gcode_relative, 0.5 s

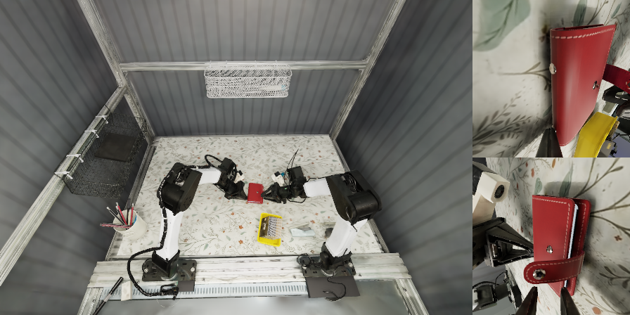R 301 -97 41, 14 81 -57, -6 -57 -82, 19. L 310 -2 16, -17 -68 -71, -13 -70 70, 0. Camera -148 42 876, 64 -1 -77, -2 -100 -1

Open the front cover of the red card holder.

T1 G91 G1 X-1.0 Y0.5 Z-0.4 A-0.1 B0.1 C0.1 S19.0
